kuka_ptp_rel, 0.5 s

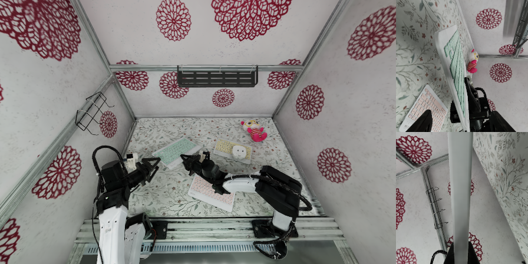R joints 58 110 53 49 6 112, 298 135 168, 63 77 -10, -32 15 -94, 7. L joints 21 40 33 -31 54 -51, 236 249 213, 71 -61 -34, 18 -31 93, 61. Camera -57 60 798, 64 -1 -77, -1 -100 0

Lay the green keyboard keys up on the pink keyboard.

R: PTP_REL {A1 0.06, A2 0.11, A3 -0.04, A4 0.15, A5 0.17, A6 0.04}
R: GRIP(0.0)
L: PTP_REL {A1 -9.04, A2 4.91, A3 -3.36, A4 11.97, A5 -6.59, A6 -11.81}
L: GRIP(60.5)
